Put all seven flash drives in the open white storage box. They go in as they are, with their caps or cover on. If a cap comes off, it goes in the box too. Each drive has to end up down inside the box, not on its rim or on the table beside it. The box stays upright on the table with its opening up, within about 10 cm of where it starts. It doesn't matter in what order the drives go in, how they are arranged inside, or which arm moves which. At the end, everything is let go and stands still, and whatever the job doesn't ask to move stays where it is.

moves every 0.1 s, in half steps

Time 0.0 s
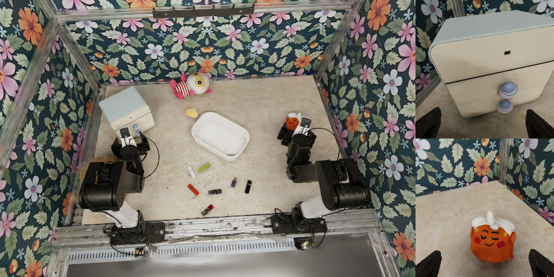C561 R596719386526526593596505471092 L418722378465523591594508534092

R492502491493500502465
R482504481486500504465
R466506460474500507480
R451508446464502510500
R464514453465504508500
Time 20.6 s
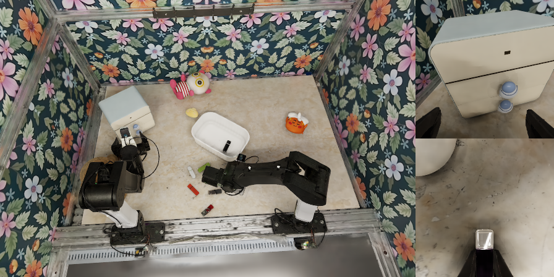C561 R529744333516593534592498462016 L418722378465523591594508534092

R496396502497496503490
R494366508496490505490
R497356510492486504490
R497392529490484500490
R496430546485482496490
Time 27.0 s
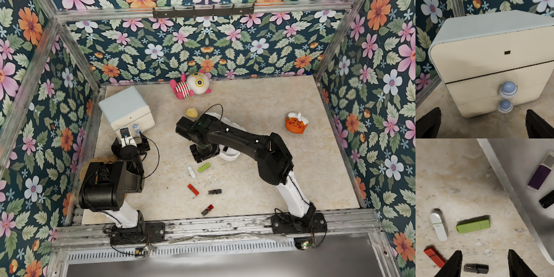C561 R500727354503600505592495538048 L418722378465523591594508534092

R462486416498474506500
R461486417498474506500
R464488420498476506500
R464492420498476506500
R468496425496476505500
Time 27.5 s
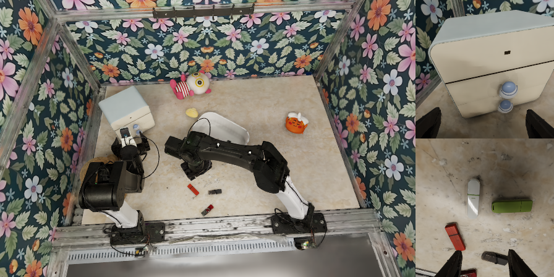C561 R492730337503600503583496555048 L418722378465523591594508534092

R473498435496478505500
R480498448497482503500
R486506460497484500500
R492514468497486500500
R494518472496486499500
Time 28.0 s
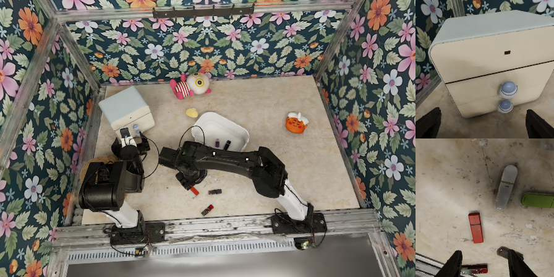C561 R488731329500600502577498564048 L418722378465523591594508534092

R497522475497488497500
R496520476497488497500
R496518476497488497500
R498514480497492497500
R501516483497492497500
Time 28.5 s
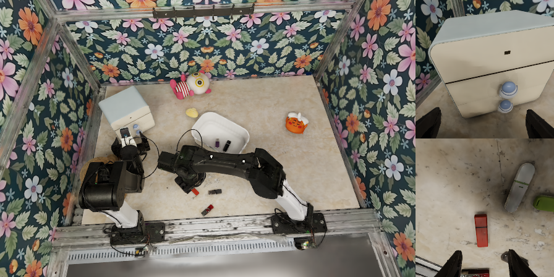C561 R486734327501600502574498568048 L418722378465523591594508534092

R501518483497490497500
R503516484497490497500
R503512484497492497500
R504508485497496497500
R504506485
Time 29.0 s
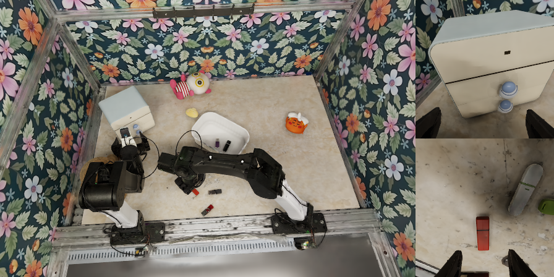C561 R486736327501600501572499570048 L418722378465523591594508534092

R504504485
R504504488
R503502493
hold
hold
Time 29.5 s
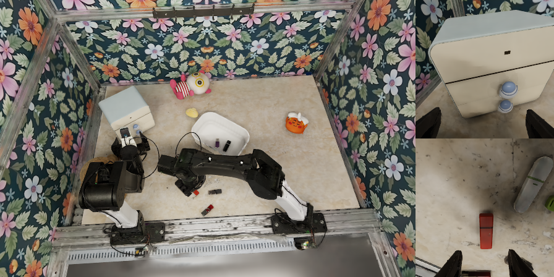C561 R487736325502600500571499571048 L418722378465523591594508534092

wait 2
R499510502
R500520500
R502528501
R499530502
R495526503
R495522503
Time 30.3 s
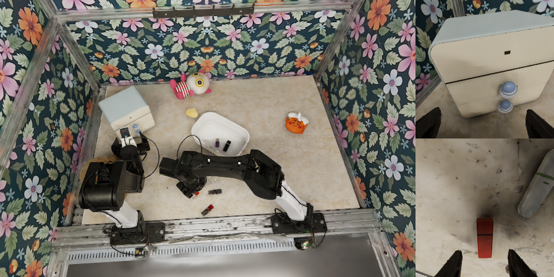C561 R488741325503600500571498571048 L418722378465523591594508534092

R495520503
R497518503
R496516505
R497518503
R497512503
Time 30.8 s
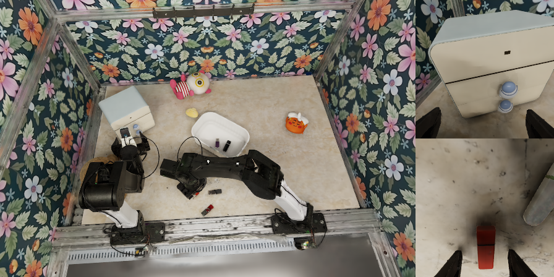C561 R487744325502600500571499571048 L418722378465523591594508534092

R497508503
R497504503
R497502503
R499502504
R500502503
R500502503
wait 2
R500500503500500500460
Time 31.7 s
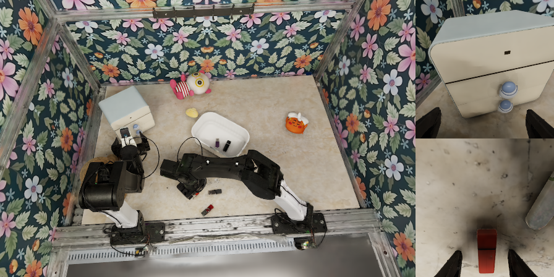C561 R487745325502600500571499571048 L418722378465523591594508534092

R500500503500500500460
R500498500500500500472
R500498500500498500485
R500484500500498500485
R499468502500500500485
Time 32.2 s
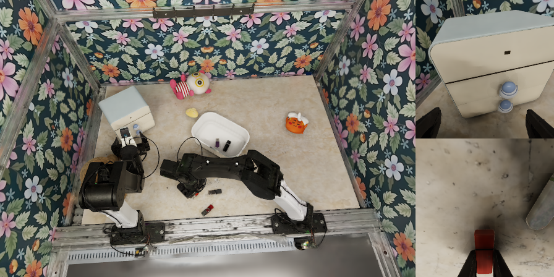C561 R487745325502600500570499571016 L418722378465523591594508534092

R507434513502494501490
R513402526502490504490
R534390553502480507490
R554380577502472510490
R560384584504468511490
